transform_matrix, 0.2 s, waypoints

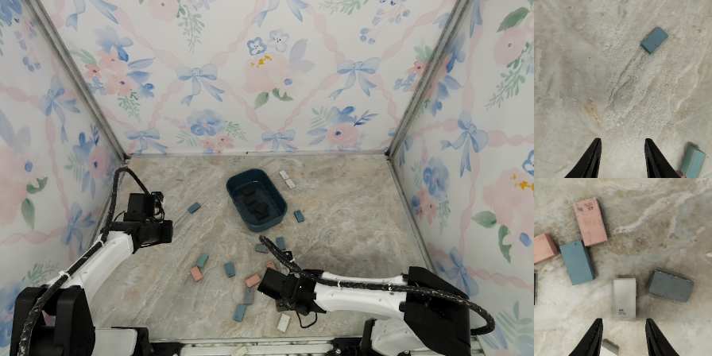R 148 -95 46, 34 5 -94, 15 -99 0, 40. L 332 293 102, 50 0 -87, -1 -100 -1, 37. Camera -113 -22 907, 63 -2 -78, -2 -100 0
right matrix: 0.930 0.148 0.335 0.148 0.138 -0.989 0.053 -0.095 0.340 -0.003 -0.941 0.046; gripper: 0.040
left matrix: 0.868 -0.012 0.497 0.332 -0.013 -1.000 -0.002 0.293 0.497 -0.005 -0.868 0.102; gripper: 0.037

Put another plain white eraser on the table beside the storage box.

right matrix: 0.930 0.151 0.335 0.150 0.142 -0.989 0.053 -0.095 0.339 -0.002 -0.941 0.041
left matrix: 0.867 -0.011 0.497 0.332 -0.012 -1.000 -0.002 0.293 0.497 -0.004 -0.867 0.102
